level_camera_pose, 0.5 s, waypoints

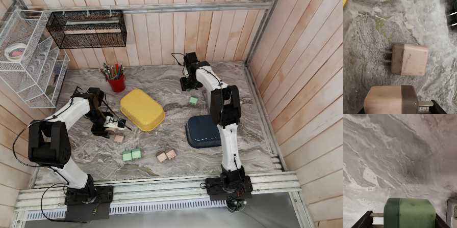R 89 879 711, -9 93 35, 97 0 25, 62. L -309 884 447, 18 98 -5, -13 -2 -99, 62. Camera 948, -1 85 52, 100 1 0
R522720428491593535597500525062 L423721362518598495487498401062

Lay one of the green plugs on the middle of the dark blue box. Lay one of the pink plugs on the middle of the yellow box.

R538704387493592538599500517022 L445706383513599506542500409022
